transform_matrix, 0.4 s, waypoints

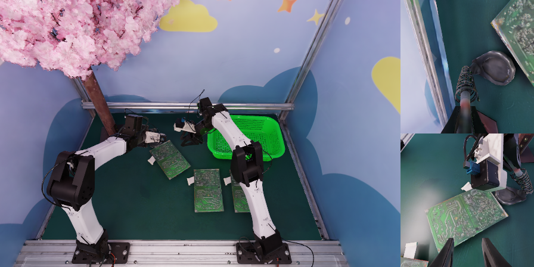R 423 15 154, -14 75 -65, 99 17 -2, 36. L 499 197 116, 74 -10 -67, -66 10 -74, 14. Camera -125 -54 879, 63 -1 -77, 0 -100 1
right matrix: -0.097 0.986 -0.139 0.423 0.638 0.169 0.751 0.015 0.764 -0.016 -0.645 0.154; gripper: 0.036
left matrix: -0.143 -0.663 0.735 0.499 -0.990 0.101 -0.102 0.197 -0.007 -0.742 -0.670 0.116; gripper: 0.014

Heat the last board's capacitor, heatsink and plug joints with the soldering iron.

right matrix: -0.096 0.986 -0.139 0.423 0.637 0.169 0.752 0.016 0.765 -0.017 -0.644 0.154
left matrix: -0.145 -0.662 0.735 0.500 -0.989 0.102 -0.103 0.197 -0.007 -0.742 -0.670 0.116; gripper: 0.036
